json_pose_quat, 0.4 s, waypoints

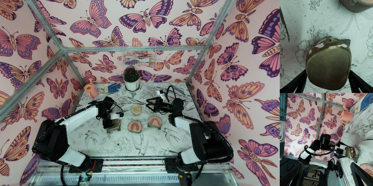R 322 -101 238, 25 97 6, 23 0 -97, 95. L 266 178 66, 3 -9 -100, -97 -24 0, 83. Camera -49 -48 798, 64 0 -77, -1 -100 -1
{"right": {"position": [0.322, -0.101, 0.238], "rotation": [0.706, -0.687, 0.008, -0.173], "gripper": 0.095}, "left": {"position": [0.266, 0.178, 0.066], "rotation": [0.027, 0.786, -0.616, 0.037], "gripper": 0.083}}

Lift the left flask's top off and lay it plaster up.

{"right": {"position": [0.328, -0.084, 0.223], "rotation": [0.706, -0.692, 0.010, -0.150]}, "left": {"position": [0.279, 0.170, 0.121], "rotation": [-0.017, 0.709, -0.677, 0.194], "gripper": 0.060}}
